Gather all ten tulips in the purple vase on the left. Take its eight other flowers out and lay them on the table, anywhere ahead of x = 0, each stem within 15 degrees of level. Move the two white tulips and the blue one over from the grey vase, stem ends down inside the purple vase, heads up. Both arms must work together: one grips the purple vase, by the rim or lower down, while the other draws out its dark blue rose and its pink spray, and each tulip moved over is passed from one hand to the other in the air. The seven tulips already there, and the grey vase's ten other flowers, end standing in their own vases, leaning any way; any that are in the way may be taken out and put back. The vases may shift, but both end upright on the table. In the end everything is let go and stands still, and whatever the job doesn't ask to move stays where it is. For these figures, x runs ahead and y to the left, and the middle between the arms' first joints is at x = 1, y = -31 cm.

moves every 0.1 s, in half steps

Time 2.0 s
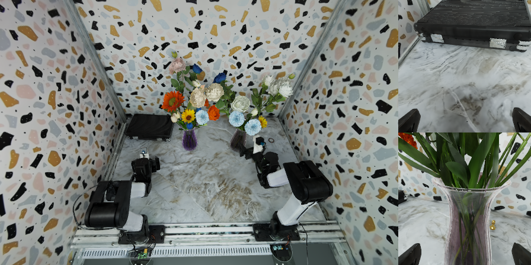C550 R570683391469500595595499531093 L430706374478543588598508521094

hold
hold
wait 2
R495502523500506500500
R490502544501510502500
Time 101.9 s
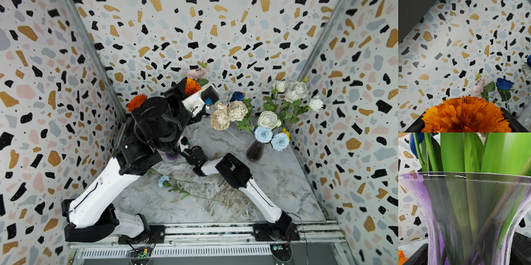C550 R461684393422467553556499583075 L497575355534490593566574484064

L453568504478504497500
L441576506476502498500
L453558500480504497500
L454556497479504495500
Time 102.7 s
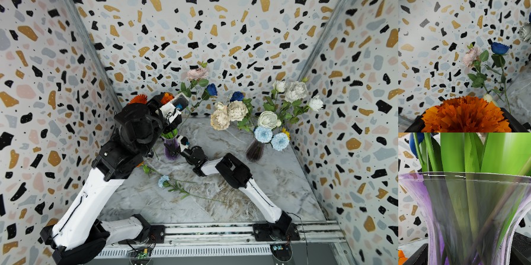C550 R461684393422467553556499583075 L479591359531507595568568473064

L461564497479508495500
L448576502475504496500
L464560496480506497500
L470562494479508495500
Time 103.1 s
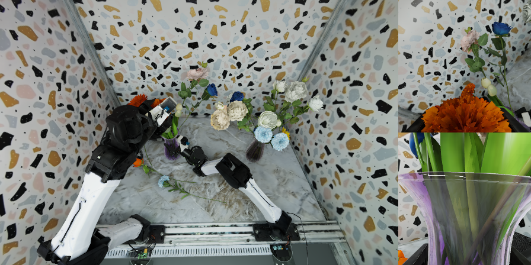C550 R461684393422467553557499582075 L470600361530515594569565468064

L466568495476508494500
L451580500475506494500
L469564496479508495500
L476566494478510493500
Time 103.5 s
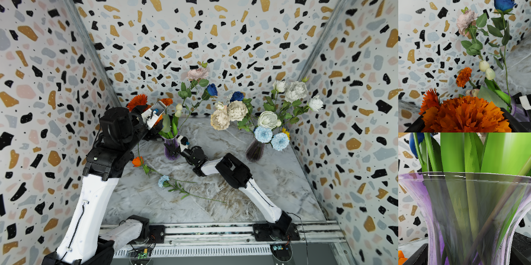C550 R461684393422467553557499582075 L461609363529524593571560463064

L475568494478510491500
L461580497474506492500
L475566494478508493500
L480566492478510493500
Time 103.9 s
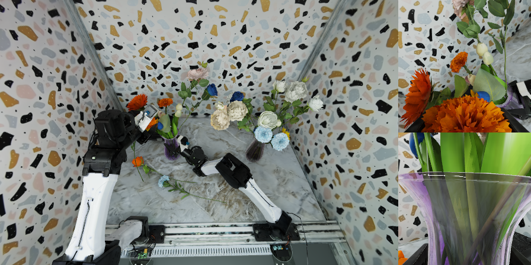C550 R461684393422467553557499582075 L454618365529532590574553457064

L475570496478510493500
L462584501475508494500
L476572498477508495500
L480572499476510494500
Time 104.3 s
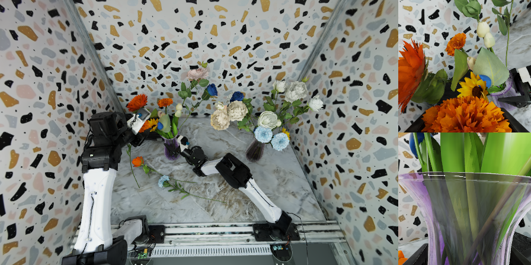C550 R461684393422467553557499582075 L446626366530540587575546453064

L476574498476510494500
L461584499472508493500
L476574498476508494500
L480574497476508494500
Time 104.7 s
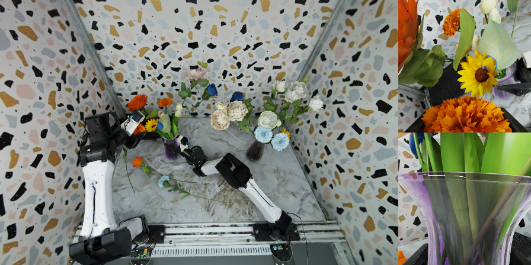C550 R461684393422467553557499582075 L439636368531548582577539449064

L476576494476510494500
L463582498474506492500
L475572496476506494500
L482574496476508494500
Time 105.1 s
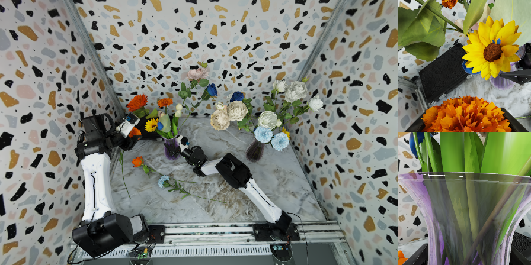C550 R461684393422467553557499582075 L431645370532555577578532445064

L479574495476508494500
L468584499472506493500
L478570497476506492500
L486568503475506494500
